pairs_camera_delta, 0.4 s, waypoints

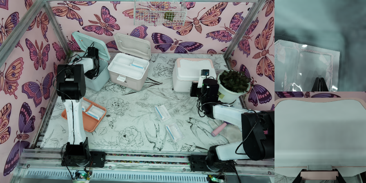R 329 -42 895, 6 -50 87, 100 4 -4, 42. L -311 -121 1073, -35 13 93, 46 -84 29, 0. Camera 842, -1 -56 -83

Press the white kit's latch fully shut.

R: position x=+0 y=+24 z=+1 rotation rx=-20.2 ry=-1.0 rz=+0.2 grip=-42 | L: position x=+8 y=+12 z=+16 rotation rx=+0.2 ry=+3.3 rz=-1.6
